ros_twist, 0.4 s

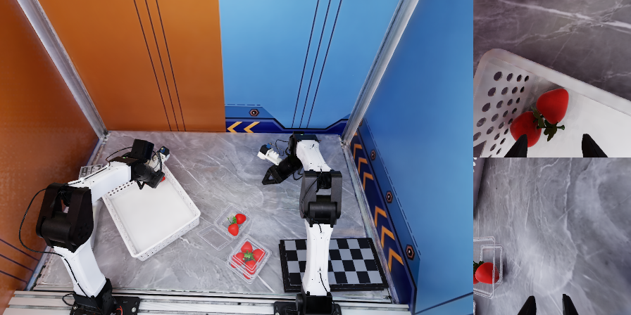R 438 -196 80, -6 63 -77, 72 -51 -47, 23. L 450 241 75, 48 1 -88, -44 -86 -25, 46. Camera -141 -108 920, 64 3 -77, 3 -100 -1

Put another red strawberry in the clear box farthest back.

right_twist: {linear: {x: 0.000, y: 0.000, z: 0.000}, angular: {x: 0.00, y: 0.00, z: 0.00}}
right_gripper: {position: 0.022}
left_twist: {linear: {x: 0.034, y: 0.005, z: -0.059}, angular: {x: 0.00, y: 0.00, z: 0.01}}
left_gripper: {position: 0.050}
